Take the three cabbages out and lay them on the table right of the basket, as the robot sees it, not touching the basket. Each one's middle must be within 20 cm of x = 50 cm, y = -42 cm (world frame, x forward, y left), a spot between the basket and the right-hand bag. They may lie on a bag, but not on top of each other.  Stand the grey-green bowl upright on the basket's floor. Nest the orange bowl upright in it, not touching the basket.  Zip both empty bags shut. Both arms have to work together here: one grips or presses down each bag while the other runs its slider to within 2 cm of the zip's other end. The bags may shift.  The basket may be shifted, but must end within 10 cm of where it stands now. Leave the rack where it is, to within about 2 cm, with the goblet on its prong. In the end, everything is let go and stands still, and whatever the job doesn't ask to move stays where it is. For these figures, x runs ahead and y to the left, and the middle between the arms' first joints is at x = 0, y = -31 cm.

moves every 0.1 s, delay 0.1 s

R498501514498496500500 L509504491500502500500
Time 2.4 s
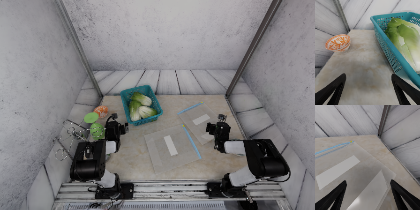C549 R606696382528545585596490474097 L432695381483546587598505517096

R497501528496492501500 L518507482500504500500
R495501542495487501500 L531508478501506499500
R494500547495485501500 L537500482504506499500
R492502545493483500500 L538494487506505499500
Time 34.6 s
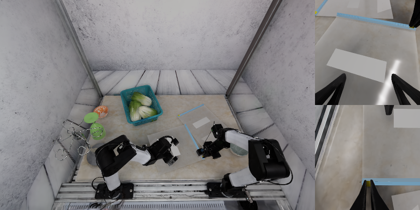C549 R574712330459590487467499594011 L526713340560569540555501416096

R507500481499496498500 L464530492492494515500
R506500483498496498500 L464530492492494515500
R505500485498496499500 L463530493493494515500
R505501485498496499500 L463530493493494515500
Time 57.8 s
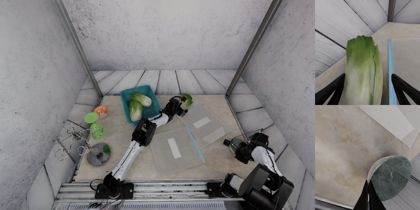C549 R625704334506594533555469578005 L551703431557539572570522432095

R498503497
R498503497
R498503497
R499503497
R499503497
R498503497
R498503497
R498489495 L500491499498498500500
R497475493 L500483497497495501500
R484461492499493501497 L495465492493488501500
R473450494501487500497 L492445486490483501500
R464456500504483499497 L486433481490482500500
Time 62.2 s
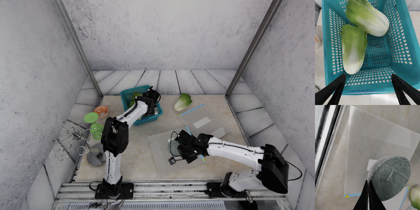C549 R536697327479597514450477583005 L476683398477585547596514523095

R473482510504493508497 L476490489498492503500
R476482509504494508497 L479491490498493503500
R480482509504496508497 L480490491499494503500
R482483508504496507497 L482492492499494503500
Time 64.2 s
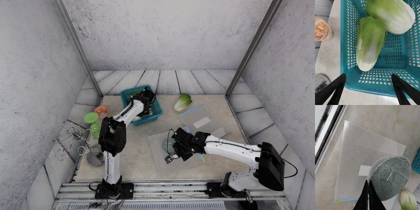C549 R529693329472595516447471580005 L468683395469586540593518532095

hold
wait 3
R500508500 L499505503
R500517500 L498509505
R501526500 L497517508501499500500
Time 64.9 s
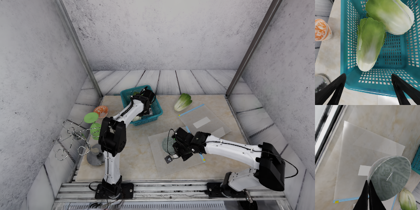C549 R528693330470594518448468579004 L468683395470586541593517532095

R503534498 L495524511
R504535497498500497497 L494532511
R503533498498500497497 L493538511499500501500
R503526499498500497497 L492543512497500502500
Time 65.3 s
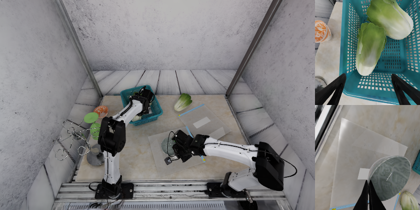C549 R528699330470594518448468579005 L466685398470585544593515535095

R504520498498500497497 L492546511497501502500
R504516497498500497497 L492543511496501502500
R505515496498500497497 L492540509496502502500
R506516496497500496497 L495532507497502502500
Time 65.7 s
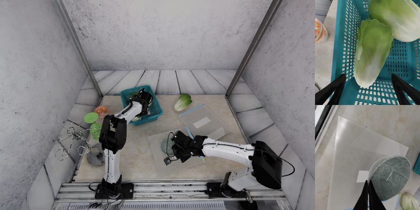C549 R527700330468593519448467579004 L463692402469584544592515537095

R507516495497500496497 L497531505497503501500
R507515495497500496497 L497531503496503501500
R505509496498500497497 L497533503495503501500
R502503499 L497534502495502501500
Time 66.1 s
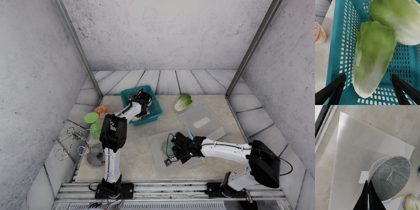C549 R529704329472594516447470579004 L462694404469584545592515537095

L498534501494502501500
L498533500495503501500
L498533500495503501500
L499530499495503501500
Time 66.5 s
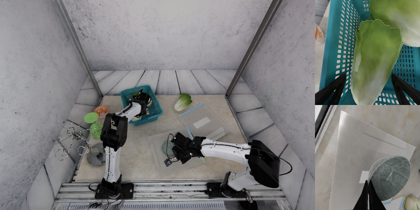C549 R529704329472594516447470579004 L461697405468583545592515537095

L500528498495503501500
L501527497494502501500
L501526496494502501500
L501526496494502501500
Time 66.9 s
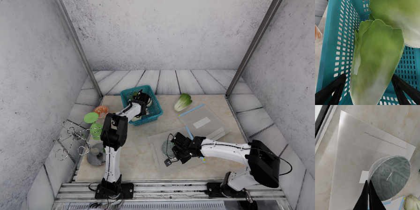C549 R529704329472594516447470579004 L461698406468583545592515536095

L501524496494502500460
L501520496495502500460
L500513497497502500460
L501513497497502500460
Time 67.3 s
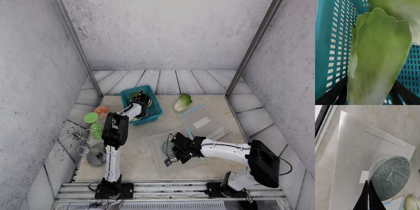C549 R529704329472594516447470579004 L461701406468584544592517536074

L501513496497502499460
L501513496497501499460
L501513496497501499490
L501513496497501499490
L501513496497501499490
L501513496497501499490
L501513496497501499490
L501513496497501499490
L501513496497501499490
L501513496497501499490
R501501500500500500514 L501500496497501499490
R501501500500500500505 L502487497497501499490
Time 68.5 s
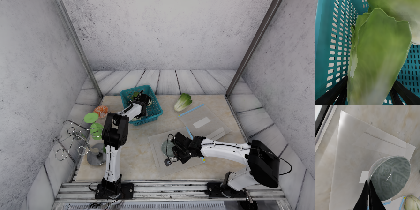C549 R529704329472595516447470579009 L461700406468584544592517535074

R501499500500500500514 L503472498497501499490
R500499499500500500508 L503459500
R500498499500500500507 L503449502
R500497500 L502459500
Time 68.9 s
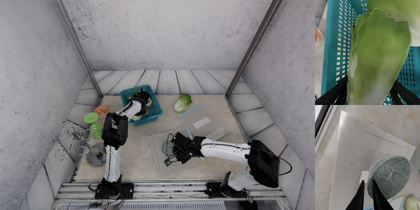C549 R529704329472595516447471579020 L462692407469585543593516534074

R502492499500500500505 L501460496
R503486497500500500505 L501459494
R504482495 L502451496
R504482496 L502461497
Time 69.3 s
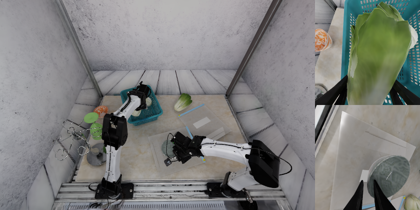C549 R529701329473595516447471580024 L462676409470584545593515535074

R504484496501502502500 L508467492497502501490
R504487496501504502500 L513471487496504501490
R504489496500506502500 L520467487497506501490
R506485496500510504500 L531468484500507500490
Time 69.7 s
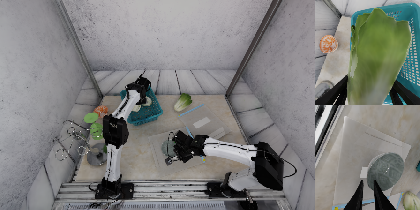C549 R530698328472595517449471581024 L465666408471584545593515532074

R508482496501513505500 L539473482501508499490
R510479496501515505500 L543480480502508499490
R509485496500512504500 L532483485502505499490
R513489497499514503500 L531482487505504498490
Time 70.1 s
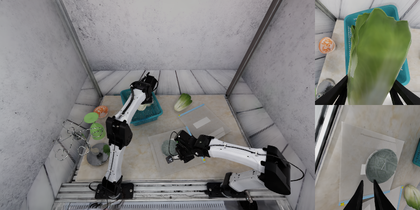C549 R532692328469593521459468585024 L477664403475585547596516523074

R517490498499515503500 L533479488507503497490
R520488499500517504500 L539479486508504496490
R518491499500514504500 L533479488508503497490
R520495499499515503500 L533479489508503496490
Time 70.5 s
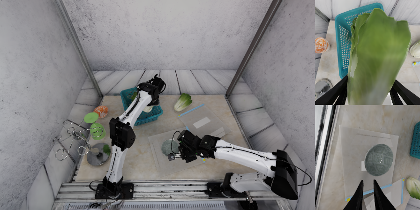C549 R535687327467591525472465590024 L490663399480585549598514516074

R523498501499517503500 L532479490509502496490
R526497502499519503500 L537479489510502495490
R522497501500515503500 L532479491509502495490
R521497502500515503500 L534483491509502495490
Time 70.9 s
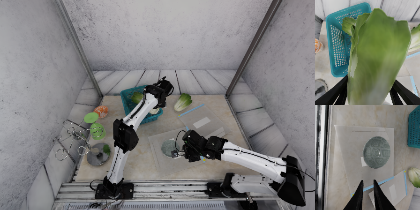C549 R540685328468590529485465592024 L500663396485584552599511511074

R523499502499516503500 L534487493508502495490
R526498503499518504500 L538490492508503495490
R521499502499515503500 L533491494507503496490
R521499502500515503500 L533500495506503497490
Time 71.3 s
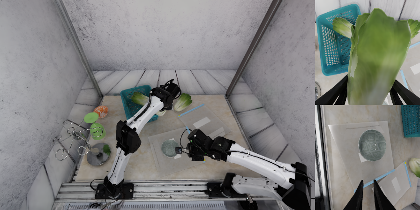C549 R546683329469589533501465594024 L511662392491583555600507505074

R522500502499516504500 L532509496504502498490
R526500503499518504500 L536515495503503499490
R521500502500515504500 L530513496502502499490
R520500502500514503500 L526518496501503501490
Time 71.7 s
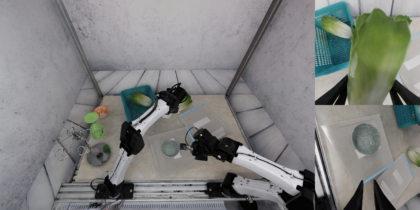C549 R551681330469588537514465593024 L520668389493583555600508500074

R521501502499515503500 L522520499500503501490
R525500504500518504500 L523524499499504501490
R520501503500515504500 L520520498499504501490
R520502502500514504500 L517525498498505502490
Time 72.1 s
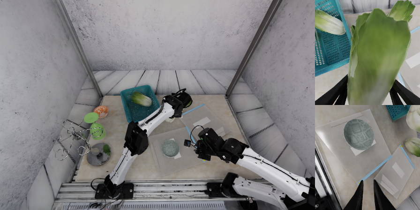C549 R557680331471586541528466590024 L524678389491585552599512497074

R521502503499515504500 L515527498497506502490
R524501504499517504500 L513534498496507503490
R519501502500514503500 L512531498496507503490
R519501503500515504500 L511535498497507502490
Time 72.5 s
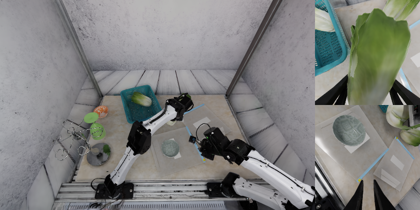C549 R563678333474585545542468585024 L526689388490588547598516491074

R521501504500516505500 L510535499499507500490
R524501506500518505500 L510534499500506499490
R526499508500520506500 L510525501501505498490
R528499511500523507500 L513514505504503496490
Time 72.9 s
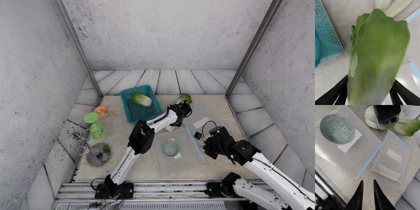C549 R571677336480584550559469575024 L526700387489589544597519486074

R531498513500525508500 L512510505503503495490
R531496514500525509500 L510508504502502496490
R531495513501525510500 L510507503502502496490
R532493512502524510500 L510507502501502496490
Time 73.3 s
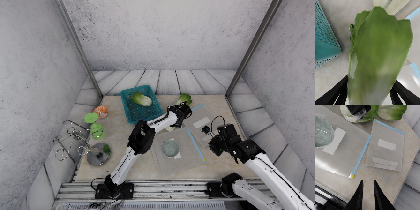C549 R581677340489584553577474558024 L527701388491588546597518486074

R532491511503524511500 L508506501500502497523
R532489510503524511500 L508506501500502497523
R531487508504524511500 L508505500500502498520
R530487506504523510500 L505505499
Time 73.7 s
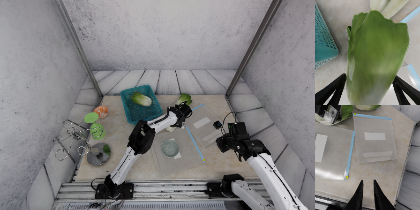C549 R593675342497583555592481535024 L528701388493588547598515485095

R530489503504523510500 L502505498
R530491501503524510500 L500503498
R529491502503524510500 L499501498
R526491503503522509500
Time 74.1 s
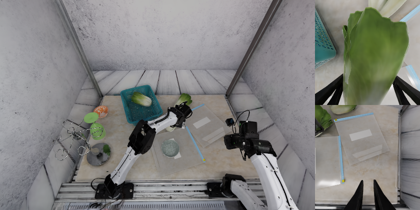C549 R605673342506583556599489506024 L529702388494588547598515485095

R519492504503517507500
R516493505504514506500
R513494505503512505500
R513493506504511505500
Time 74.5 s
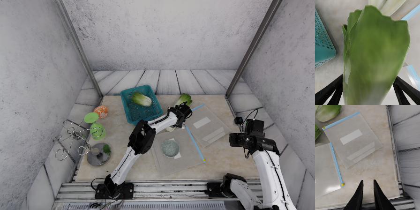C549 R610673342509584554600494493024 L529703388494588547598515485095

R512491507504510504500
R511492506504509503500
R508493506504507502500
R508494506504507502500
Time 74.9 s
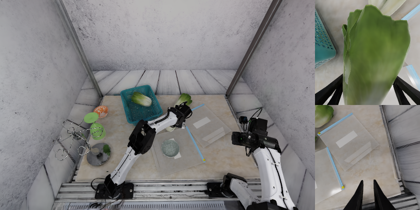C549 R613672343511584553599497484024 L529703388494588547598515485095

R509493506504507502500
R510493506504508502500
R508492506505506501500
R505493505505504500500
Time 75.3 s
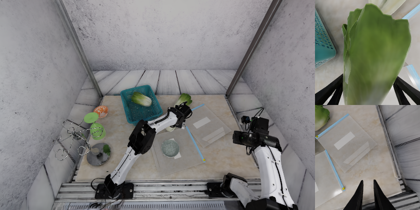C549 R615672343512585552598499479024 L528703388493588546598516485095

R504493505505502500500
R503494505505502499500
R503494505505502499500
R503494505504502499500
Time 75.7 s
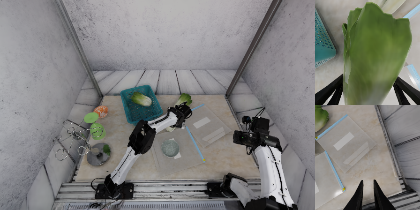C549 R615671344513584553597499477024 L528703388493588546598516485095

R502494505504501499500
R502495504503501499500
R501496502
R501498501
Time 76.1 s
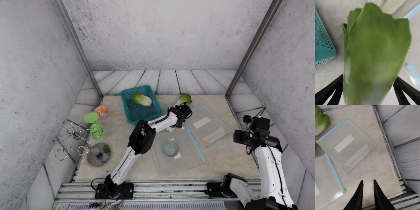C549 R616670345514582555597500477024 L529703388493588546598516485095

hold
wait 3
L501492500501497498500
L502484500502493496500
L502469502505487492500
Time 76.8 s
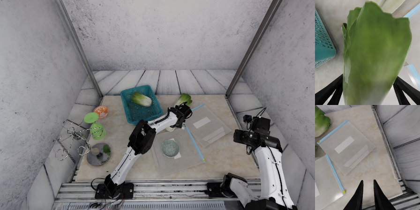C549 R616670345514582555597500476024 L528703387493589546598516485095

L503453505507481489500
L497442510510477486500
L490438514511474485500
L476446517510473486500
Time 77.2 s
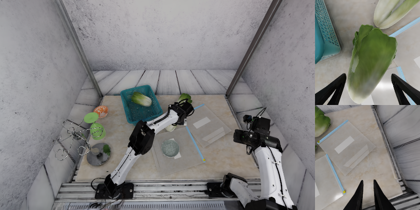C549 R616670345514582555597500476024 L530692388494587549600506503095

L468449522510472486500
L460454527510472485500
L456456532511472485500
L467464525510478488500
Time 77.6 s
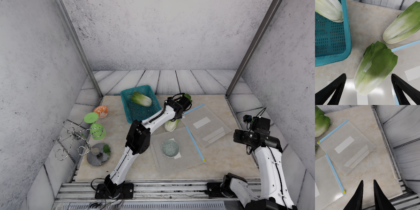C549 R616670345514582555597500476024 L519682395490584553595492530095

L468470523510479489500
L467475524510479488500
L473479520509483490500
L468477526510481488500
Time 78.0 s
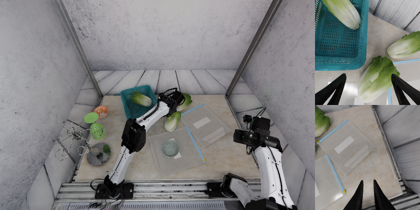C549 R616670345514582555597500476024 L512680399487583554589485543095

L465476530511479487500
L471477525511482489500
L468479526511481488500
L466479527512480488500
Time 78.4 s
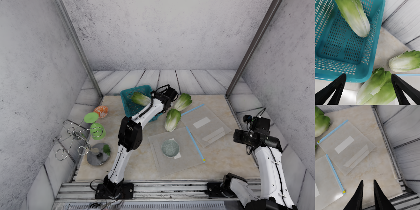C549 R616670345514582555597500476024 L503679405485581556579476556095

L473480523511483489500
L468481526512481489500
L467482526512481488500
L471483524511483489500
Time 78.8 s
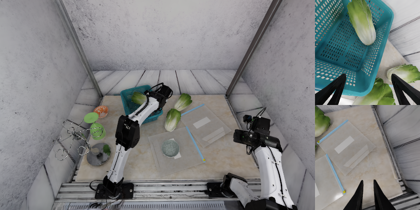C549 R616670345514582555597500476024 L494679412482579558565466568095

L473485523511483490500
L478487521510485491500
L481490519510486492500
L483493518509488493500
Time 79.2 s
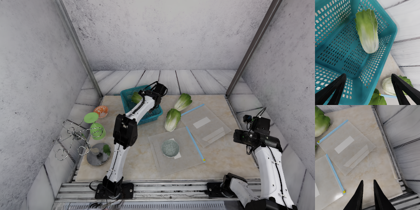C549 R616670345514582555597500476024 L489678416480578560553457573095

L483496517508489494500
L486496514506491496500
L488498512505492496500
L490500512505492497500
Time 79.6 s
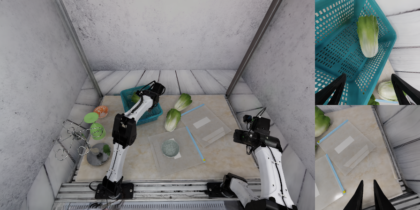C549 R616670345514582555597500476024 L486678418479577561548454575095

L490502513505492497500
L489505514505492497500
L488507514504492497500
L489507512503493498500
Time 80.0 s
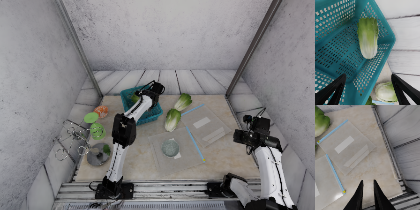C549 R616670345514582555597500476024 L485677419479576562542450575095

L491508510502495499500
L493507509502496500500
L493506508502496500500
L493506508502496500500
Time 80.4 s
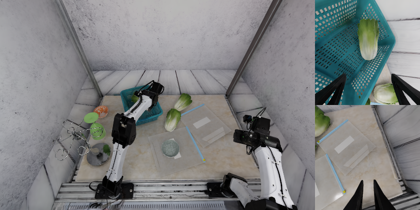C549 R616670345514582555597500476024 L485678420479575562541449576095

L494506507502497500500
L495503505
L498500503
hold
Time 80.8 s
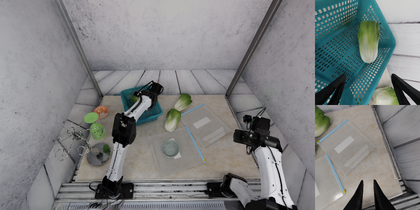C549 R616670345514582555597500476024 L483679422477574563538448576095

hold
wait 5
L498509505
L495516511
L492526519
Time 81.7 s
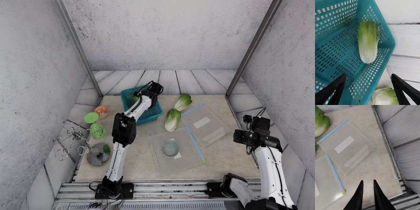C549 R616670345514582555597500476024 L482682424476574563538447576095

L489533525499502501500
L489533528
L492529531502504499500
L497519532504504498500
